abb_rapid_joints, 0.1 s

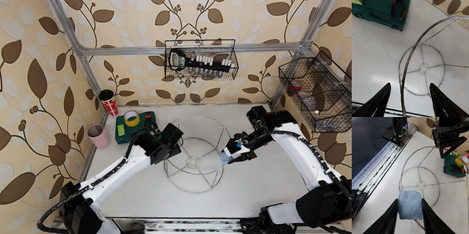R joints 5 80 79 -87 -46 -107, 212 -163 252, -6 71 -70, 92 31 23, 43. L joints -47 89 82 -59 -19 -61, 290 76 208, 50 -6 -86, 26 -94 22, 71. Camera -107 42 879, 66 -3 -75, -9 -100 -4
T_ROB_R: MoveAbsJ [5.5,80.4,79.2,-87.2,-45.7,-106.8], vmax, fine, tool0;
T_ROB_R: g_MoveTo 43.4;
T_ROB_L: MoveAbsJ [-47.1,89.4,81.9,-59.0,-19.4,-61.3], vmax, fine, tool0;
T_ROB_L: g_MoveTo 71.1;

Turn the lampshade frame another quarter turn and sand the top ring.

T_ROB_R: MoveAbsJ [5.4,80.5,79.1,-87.0,-45.3,-106.2], vmax, fine, tool0;
T_ROB_R: g_MoveTo 0.0;
T_ROB_L: MoveAbsJ [-54.0,90.3,82.0,-66.2,-30.7,-88.5], vmax, fine, tool0;
T_ROB_L: g_MoveTo 62.2;
